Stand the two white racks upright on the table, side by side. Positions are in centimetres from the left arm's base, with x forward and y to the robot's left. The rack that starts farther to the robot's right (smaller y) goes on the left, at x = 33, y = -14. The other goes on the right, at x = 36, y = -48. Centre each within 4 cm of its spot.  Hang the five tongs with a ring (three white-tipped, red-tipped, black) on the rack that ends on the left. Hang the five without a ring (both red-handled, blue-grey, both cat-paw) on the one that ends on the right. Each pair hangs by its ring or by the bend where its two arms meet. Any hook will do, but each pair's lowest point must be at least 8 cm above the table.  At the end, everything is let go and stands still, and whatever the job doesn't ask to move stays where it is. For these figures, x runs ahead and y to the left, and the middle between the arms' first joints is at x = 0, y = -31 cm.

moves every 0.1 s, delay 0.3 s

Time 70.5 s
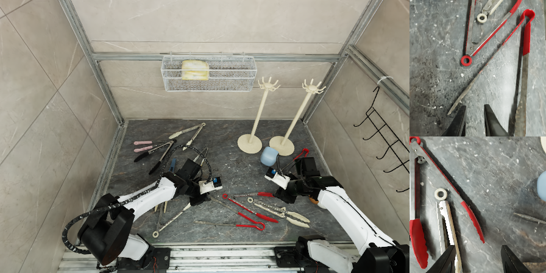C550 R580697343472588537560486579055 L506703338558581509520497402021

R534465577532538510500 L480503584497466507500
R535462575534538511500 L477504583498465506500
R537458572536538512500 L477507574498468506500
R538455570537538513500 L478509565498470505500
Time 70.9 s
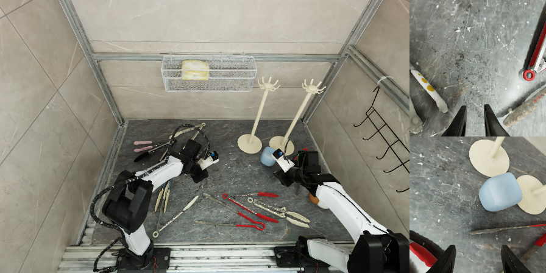C550 R586691364484575564583475550055 L503703366546586524550497414021

R540452566539537515500 L482510547498476505500
R541448563541536515500 L484510533498481504500
R538443556541533514500 L488508518498488503500
R535441548541530513500 L491506509498492503500
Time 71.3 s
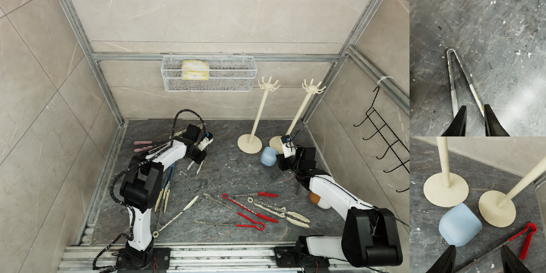C550 R594687384501557582596476515055 L498705390534587535574499432021

R528446535535524511500 L492504505499495502500
R523453524530519509500 L494503504499496502500
R516461513523514506500 L494503504499497502500
R512468507517510504500 L494503505499497502500
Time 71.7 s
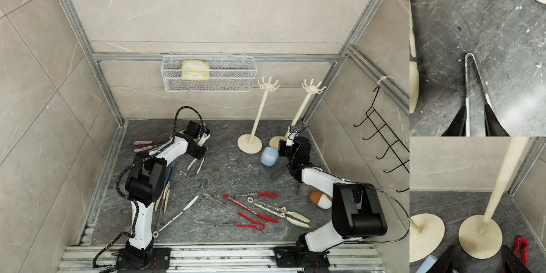C550 R603682400520535591598487483055 L496706395529588537580499440021

R508474504513507503500 L495503504500497501500
R506478503511506502500 L497502502
R506481503510505502500 L499501501
R505482503509505502500 L500501500
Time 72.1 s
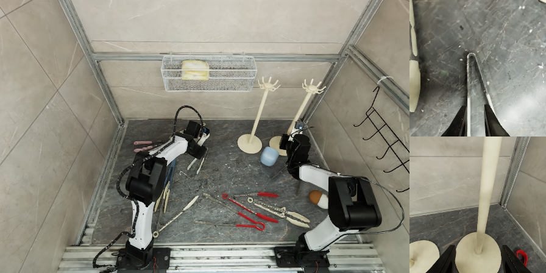C550 R606676404528524593596495473055 L495706395527589537581499442021

R504484502508504502500
R503488502506503501500
R502494501503501500500
R501498500
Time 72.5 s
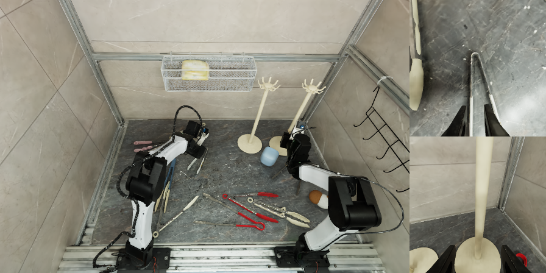C550 R607673404531519593595497469055 L495707396526589538582500443021

hold
R498501500
R498502500
hold
